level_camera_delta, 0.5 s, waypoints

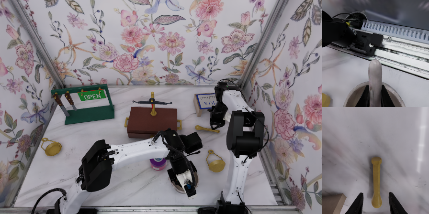R 271 805 555, -4 100 1, -21 1 -98, 38. L 104 762 230, 33 80 -50, -93 18 -32, 16. Camera 865, 0 77 64, 100 0 0

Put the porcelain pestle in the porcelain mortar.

R500499500500499501499 L501518500500502498484
